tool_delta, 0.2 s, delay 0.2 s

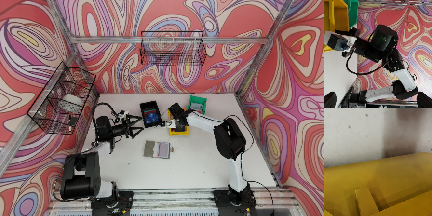R 100 838 545, -7 91 41, -4 -41 91, 14. L -114 666 443, 94 4 35, 3 -100 3, 91. Camera 878, 0 77 64, 100 0 0

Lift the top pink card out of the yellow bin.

R500500501488500499499 L500500500500500500501
